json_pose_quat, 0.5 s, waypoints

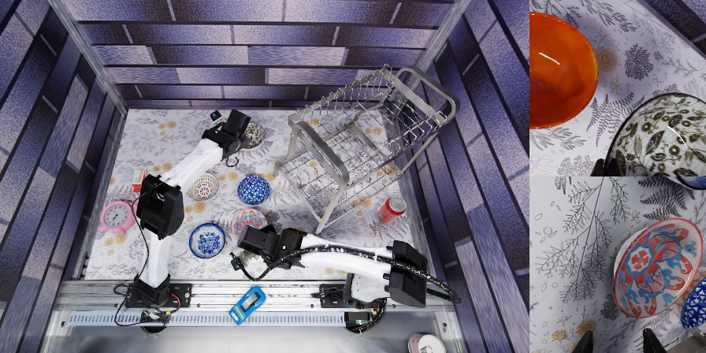R 142 -23 105, 37 20 -90, 78 45 43, 35. L 502 81 118, 59 -1 -81, 43 -84 33, 5. Camera -86 -17 980, 46 -1 -89, 0 -100 1
{"right": {"position": [0.142, -0.023, 0.105], "rotation": [0.114, 0.489, 0.845, 0.186], "gripper": 0.035}, "left": {"position": [0.502, 0.081, 0.118], "rotation": [0.092, 0.912, 0.265, 0.298], "gripper": 0.005}}

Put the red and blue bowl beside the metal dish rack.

{"right": {"gripper": 0.036}, "left": {"position": [0.510, 0.079, 0.101], "rotation": [0.060, 0.904, 0.290, 0.309], "gripper": 0.000}}
